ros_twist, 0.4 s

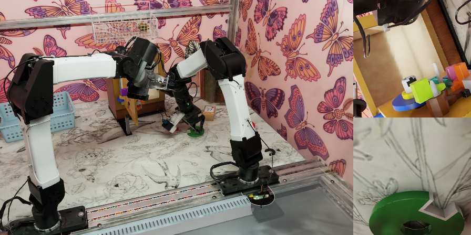R 331 -241 37, 1 -33 -94, 98 20 -5, 84. L 307 -44 265, 80 -27 -53, -44 33 -83, 82. Camera -685 148 715, 82 -26 -51, -30 -95 0

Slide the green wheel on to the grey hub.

right_twist: {linear: {x: 0.000, y: -0.008, z: -0.020}, angular: {x: 0.00, y: 0.00, z: 0.00}}
right_gripper: {position: 0.085}
left_twist: {linear: {x: 0.000, y: 0.000, z: 0.000}, angular: {x: 0.00, y: 0.00, z: 0.00}}
left_gripper: {position: 0.082}
